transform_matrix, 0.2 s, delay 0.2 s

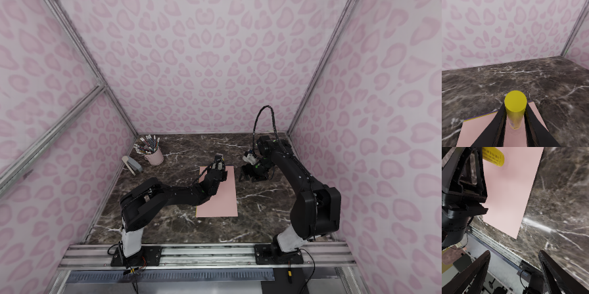R 279 -188 154, -9 44 -89, 20 -87 -45, 73. L 400 -64 121, 94 -26 -23, -27 -96 1, 25. Camera -47 -60 802, 64 0 -77, -1 -100 0
right matrix: 0.975 0.204 -0.092 0.279 0.223 -0.869 0.442 -0.188 0.010 -0.451 -0.892 0.154; gripper: 0.073
left matrix: 0.227 -0.267 0.936 0.400 -0.056 -0.964 -0.261 -0.064 0.972 0.007 -0.234 0.121; gripper: 0.025

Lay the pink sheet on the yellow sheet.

right matrix: 0.965 0.224 -0.137 0.272 0.262 -0.842 0.472 -0.188 -0.010 -0.491 -0.871 0.160
left matrix: 0.244 -0.249 0.937 0.405 -0.072 -0.968 -0.239 -0.071 0.967 -0.009 -0.254 0.095; gripper: 0.014
